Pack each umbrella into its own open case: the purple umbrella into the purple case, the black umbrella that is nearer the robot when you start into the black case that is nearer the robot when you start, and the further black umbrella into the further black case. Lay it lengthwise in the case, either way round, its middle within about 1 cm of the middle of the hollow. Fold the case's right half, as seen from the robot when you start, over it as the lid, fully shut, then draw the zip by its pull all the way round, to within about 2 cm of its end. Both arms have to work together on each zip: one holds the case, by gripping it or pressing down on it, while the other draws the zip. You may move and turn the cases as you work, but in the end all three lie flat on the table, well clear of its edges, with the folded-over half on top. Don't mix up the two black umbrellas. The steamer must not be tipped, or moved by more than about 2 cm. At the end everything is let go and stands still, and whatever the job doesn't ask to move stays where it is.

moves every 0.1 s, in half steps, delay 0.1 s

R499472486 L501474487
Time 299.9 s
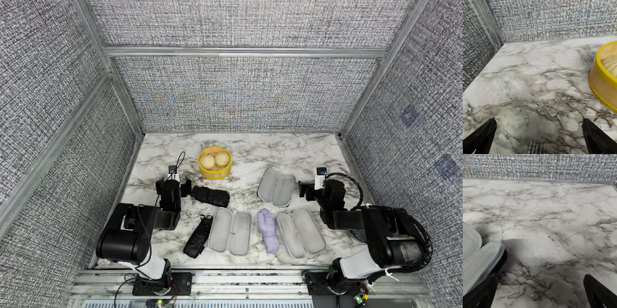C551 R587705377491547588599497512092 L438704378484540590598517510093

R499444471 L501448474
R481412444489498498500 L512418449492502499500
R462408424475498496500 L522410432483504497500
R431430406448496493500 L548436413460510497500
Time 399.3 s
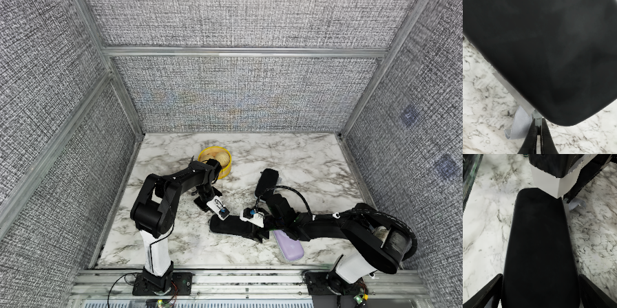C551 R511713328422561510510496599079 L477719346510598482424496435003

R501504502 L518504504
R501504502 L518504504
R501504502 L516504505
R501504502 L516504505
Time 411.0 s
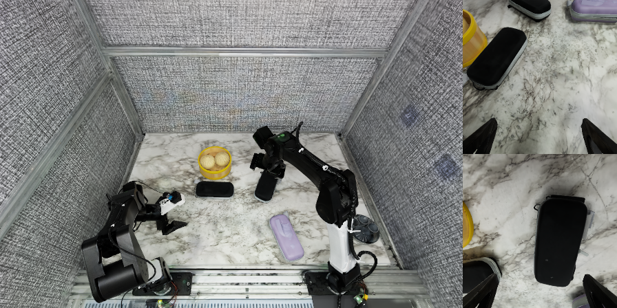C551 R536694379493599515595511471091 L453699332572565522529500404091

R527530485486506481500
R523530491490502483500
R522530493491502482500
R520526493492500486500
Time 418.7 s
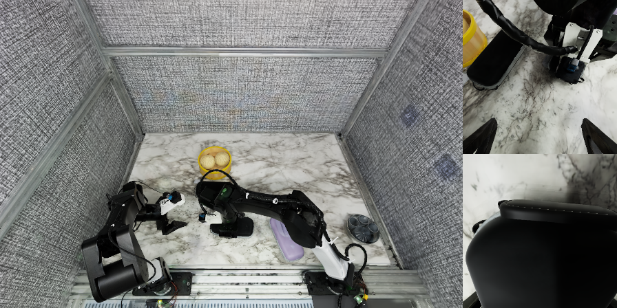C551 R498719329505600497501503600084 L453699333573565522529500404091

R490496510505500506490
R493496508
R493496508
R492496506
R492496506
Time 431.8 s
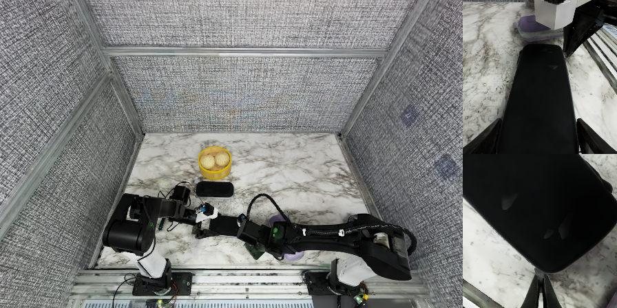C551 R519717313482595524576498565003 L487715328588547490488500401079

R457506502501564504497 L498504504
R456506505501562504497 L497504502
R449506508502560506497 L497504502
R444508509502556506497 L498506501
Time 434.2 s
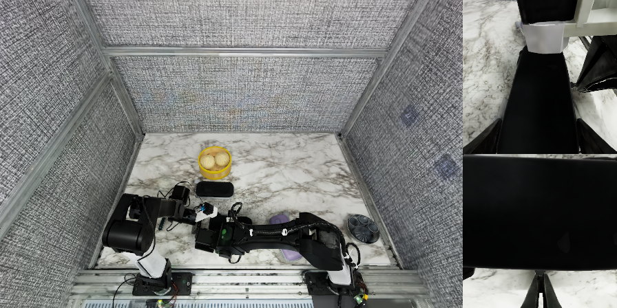C551 R499717313504596529600496497003 L487715328588547490490499401079

R484504509504500505497 L501506502507502502490
R492504509 L501506502505502504490
R493502508 L500504500
R498502507 L502504499
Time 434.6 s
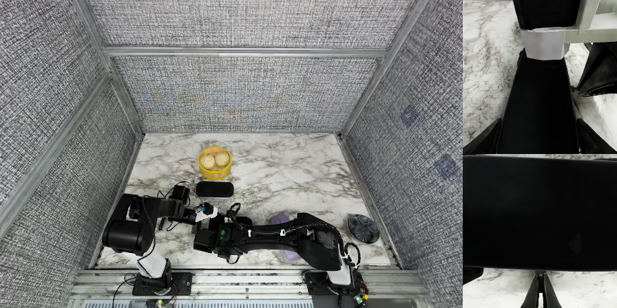C551 R498718313503595530600498498003 L487715328588547491490500401079

R499502506 L502504499
L502504499
L502504499
L502504499
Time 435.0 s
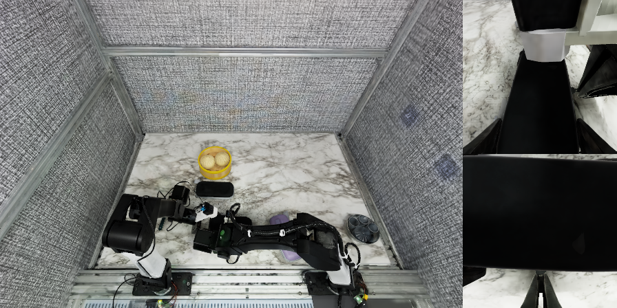C551 R497718313502595531600499498004 L487715328587548491490500401079

R500500500 L502502499
L500498497
R500498500500500500517
R502498499500500500517
R504498499499500498514
R515500497498500494500
R515500497498500494500
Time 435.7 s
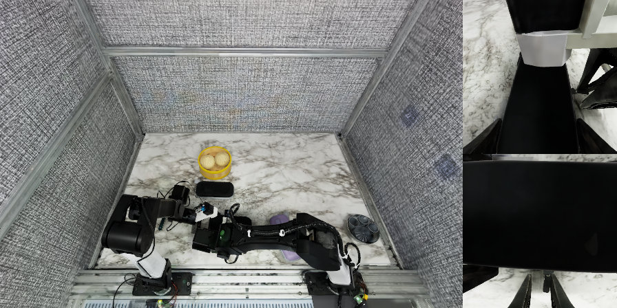C551 R495718314499595532600502498019 L486715328587548491490501401079

R516500495498500494500
R515470484498500494500 L502500496502502499514
R515440474498500494500 L502500496502502499514
R527416465504482499500 L503498498500502497512
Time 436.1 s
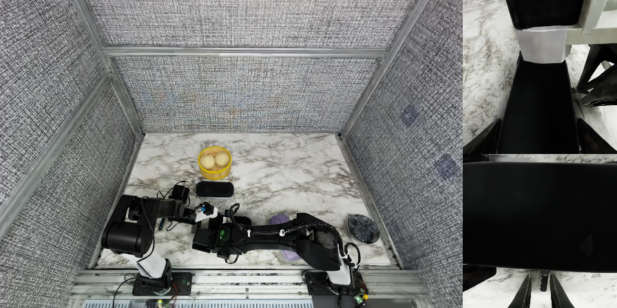C551 R496716314501595532600500497019 L485718328584554492491500400091

R540404460510466507500 L512482499502504486500
R555414470514448512500 L514476502503504483500
R553436488518438514500 L512476503503504483500
R537466510520430517540 L505448504503502483500
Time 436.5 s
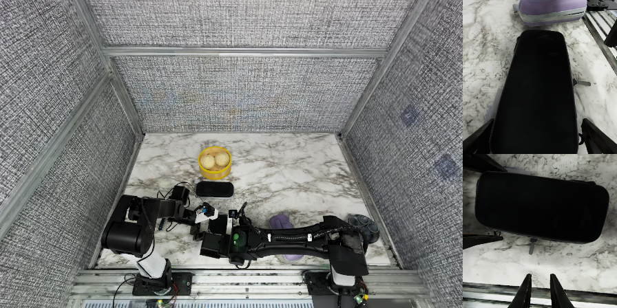C551 R501704309491593536599504513019 L484718328583555492490499400091

R523482521523426518540 L496422505501502484500
R512486531524424522540 L491408502500494490500
R504482532523422525534 L491406494498484494500
R497480530523418528525 L499432471485464503500
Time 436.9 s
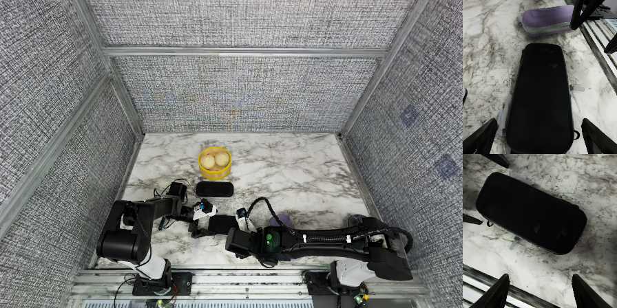C551 R511703313475588540590505544075 L483710329584553493491502400091

R492480523521414529509 L505462456473442510500
R491480519521410529500 L507488452463426517460
R489478515522408531500 L509492468464416522460
R488474511524406532500 L506492488462408523460
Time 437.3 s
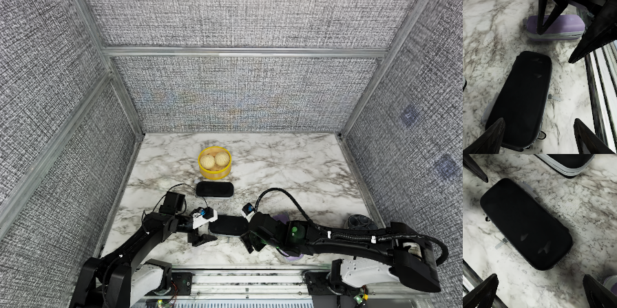C551 R517703321456582537570506571091 L485704318580559507512494401063

R488472507525404534500 L500494493463400524475
R488470501525400534500 L493502490462394526483
R490470497526398535500 L485506489463388527495
R478482487522410533500 L482500499466384528500
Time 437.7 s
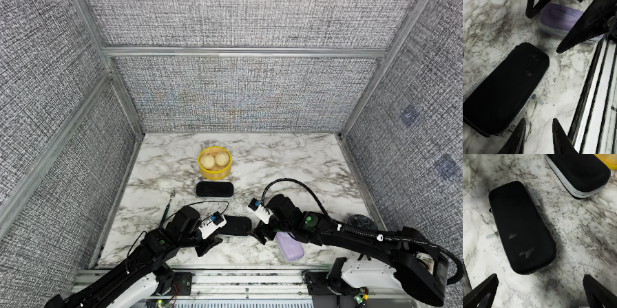C551 R521702329439574526542503590091 L489703309566573521544485412028

R468500476519422529500 L487484512476380525500
R449520468512440523500 L498482521482382523500
R440528469508458521500 L505486521485386521500
R451514477504472519500 L518492524489392518500
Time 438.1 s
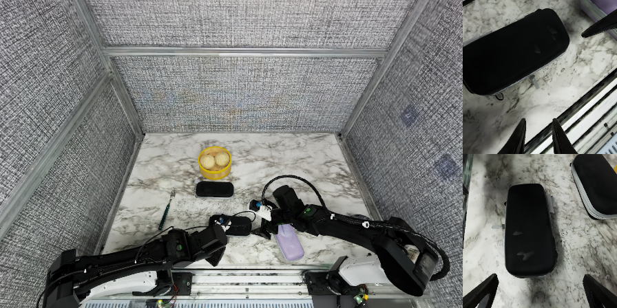C551 R519706330429569512515499599091 L491705303536589529580486441028

R465498476503480518500 L527496523491400514500
R476480478503484518500 L537496523489406513500
R481482477502486516500 L540500518489412513500
R485486473498486514500 L525496511494436509500
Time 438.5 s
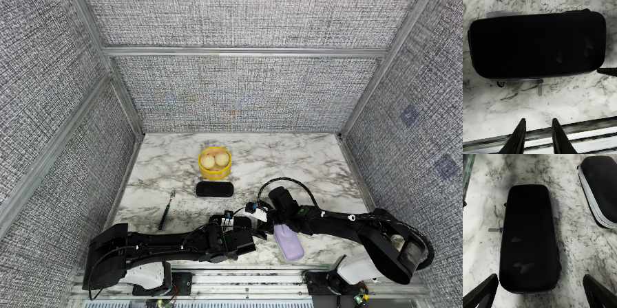C551 R515708331427567511511497599091 L498707306508595530599497483028

R487488472497486512500 L506492508500458503500
R489488475497488510500 L488488504503476500500
R491488482499490508500 L491488504504486499500
R495490489499494506500 L499486506504492499500
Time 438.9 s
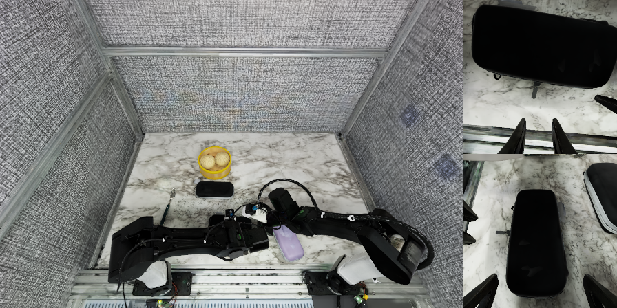C551 R514708328424565507507498600091 L500708307499596528600500503028

R499492496 L502486506505494496500
R500496500 L502488506505496496500
L502492506
L501492504
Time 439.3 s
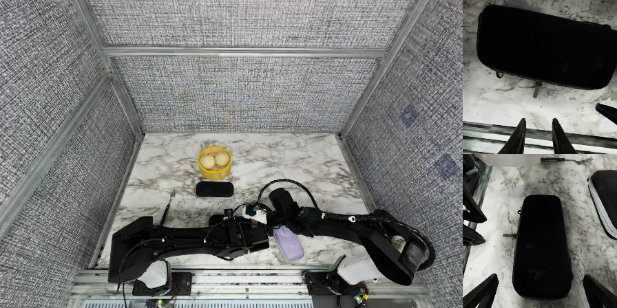C551 R513706327422563505505498600091 L500707307498596528600500507028

L502492503
L502494503
L503496500
hold
